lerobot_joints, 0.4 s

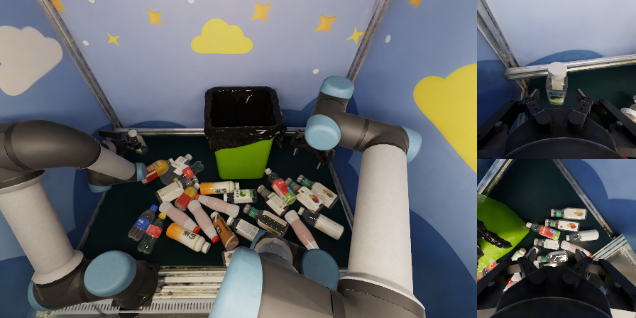R joints -205 -116 115 -90 -90 17, 337 -313 312, 2 0 -100, -67 -74 -1, 85. L joints -169 -60 124 -207 -107 12, 610 479 112, 80 -15 -58, -18 -98 1, 80. Camera -130 -64 880, 64 -1 -77, 0 -100 1
{"right_j1.pos": -205.0, "right_j2.pos": -116.0, "right_j3.pos": 114.8, "right_j4.pos": -89.6, "right_j5.pos": -89.6, "right_j6.pos": 16.8, "right_grip.pos": 100, "left_j1.pos": -169.4, "left_j2.pos": -59.8, "left_j3.pos": 124.2, "left_j4.pos": -207.1, "left_j5.pos": -107.0, "left_j6.pos": 12.1, "left_grip.pos": 94}

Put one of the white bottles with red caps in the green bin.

{"right_j1.pos": -205.0, "right_j2.pos": -116.0, "right_j3.pos": 114.8, "right_j4.pos": -89.6, "right_j5.pos": -89.6, "right_j6.pos": 16.8, "right_grip.pos": 100, "left_j1.pos": -169.4, "left_j2.pos": -60.2, "left_j3.pos": 124.3, "left_j4.pos": -207.0, "left_j5.pos": -107.0, "left_j6.pos": 12.2, "left_grip.pos": 94}
